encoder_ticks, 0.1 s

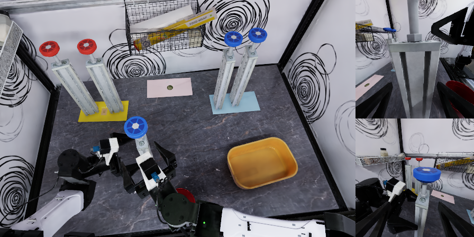R joints 77 87 58 29 43 0, 214 106 328, 83 56 0, 56 -83 0, 91. L joints -5 75 20 59 67 -2, 270 129 234, 32 -95 4, -95 -32 -3, 89. Camera 15 4 865, 50 1 -87, -1 -100 -1
2925,3040,2705,2376,2537,2053,91,1994,2902,2280,2723,2815,2020,89

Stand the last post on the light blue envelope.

2968,3090,2688,2463,2696,2042,93,2076,2833,2242,2751,2872,1984,89
